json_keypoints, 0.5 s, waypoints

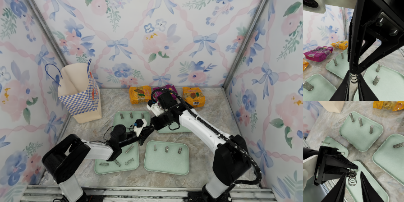R 320 -56 180, 21 52 -83, 60 -74 -31, 32. L 315 -43 147, 44 -89 -12, -90 -45 1, 17. Camera -103 -56 878, 64 1 -76, -3 -100 -3
{"right": {"points": [295.2, -117.9, 279.7, 304.8, -36.5, 188.3, 336.0, -75.0, 172.1]}, "left": {"points": [262.2, 64.1, 161.6, 298.8, -50.7, 147.3, 331.5, -34.5, 146.8]}}

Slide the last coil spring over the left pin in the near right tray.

{"right": {"points": [297.8, -114.8, 280.3, 305.7, -33.4, 188.6, 337.3, -72.2, 172.0]}, "left": {"points": [261.4, 64.6, 161.3, 305.1, -46.8, 148.6, 322.9, -37.9, 146.9]}}
